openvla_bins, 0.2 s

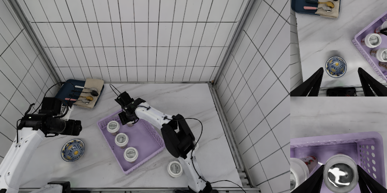R -92 124 961, -19 31 93, 88 -36 30, 72. L -353 151 781, 4 27 96, 100 7 -6, 85. Camera 889, 0 -64 -77

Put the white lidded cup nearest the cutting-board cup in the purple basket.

128 128 128 128 128 128 187 128 128 128 128 128 128 237
